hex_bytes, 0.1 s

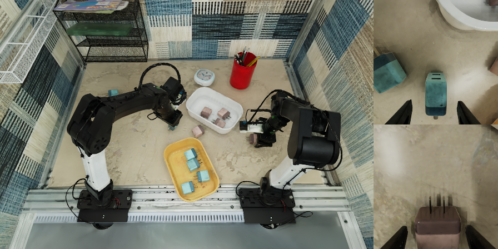R 287 839 430, -25 97 2, 11 1 99, 67. L -80 799 505, 14 97 20, 80 0 -59, 53. Camera 860, -2 86 52, 100 2 0

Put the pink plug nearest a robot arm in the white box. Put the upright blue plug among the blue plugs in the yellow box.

8008008008008008004557E17EF8337F17F47F86F6
